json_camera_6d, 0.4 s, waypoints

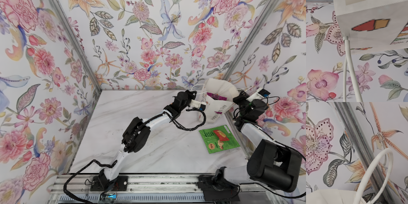R 552 -57 704, 35 -74 58, 85 50 14, 4. L 277 -61 756, 72 -53 45, -1 64 77, 4. Camera 799, 0 -64 -77
{"right": {"position": [0.552, -0.057, 0.704], "rotation": [0.392, -0.444, -0.806, 0.852, 0.505, 0.137], "gripper": 0.004}, "left": {"position": [0.277, -0.061, 0.756], "rotation": [0.695, 0.558, -0.454, -0.012, 0.640, 0.768], "gripper": 0.004}}

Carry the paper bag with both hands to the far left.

{"right": {"position": [0.553, -0.063, 0.697], "rotation": [0.373, -0.421, -0.827, 0.857, 0.498, 0.133], "gripper": 0.000}, "left": {"position": [0.277, -0.059, 0.759], "rotation": [0.692, 0.559, -0.457, -0.017, 0.646, 0.763], "gripper": 0.000}}
